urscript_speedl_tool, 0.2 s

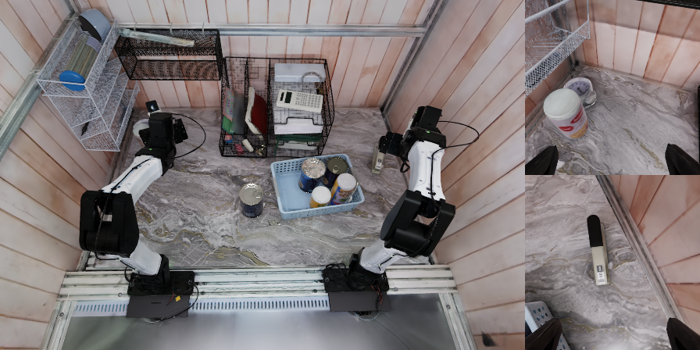R 459 750 561, 24 83 50, 91 -1 -41, 86. L -331 741 649, -31 43 84, 93 -2 36, 86. Camera 948, 1 85 53, 100 -1 0

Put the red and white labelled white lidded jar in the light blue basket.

speedl(in_tool([0.000, 0.000, 0.000, 0.00, 0.00, 0.00]), a=5) # right
rq_move(0) # right
speedl(in_tool([0.025, -0.095, 0.077, 0.30, -0.02, -0.14]), a=5) # left
rq_move(0) # left
